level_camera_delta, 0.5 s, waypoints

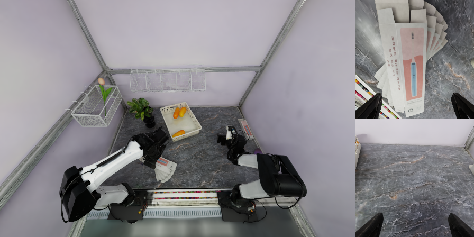R 345 709 430, 0 41 91, 100 -2 1, 90. L -127 664 244, 3 99 12, 40 -13 91, 90. Camera 791, 0 77 64, 100 0 0

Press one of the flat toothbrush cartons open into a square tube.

L501499488494496500500
